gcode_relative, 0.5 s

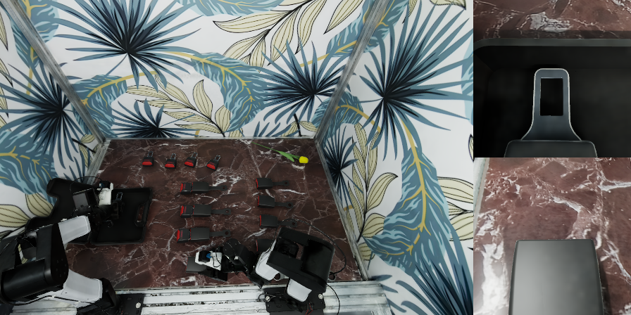R 113 10 21, 8 86 -51, 100 -10 0, 48. L 353 385 27, 64 2 -77, 3 -100 0, 53. Camera -74 -72 894, 61 -6 -79, -4 -100 4

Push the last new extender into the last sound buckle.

T1 G91 G1 X0.0 Y0.0 Z0.0 A0.0 B0.0 C0.0 S5.1
T2 G91 G1 X-16.1 Y-13.3 Z50.0 A0.4 B0.2 C-9.4 S12.1
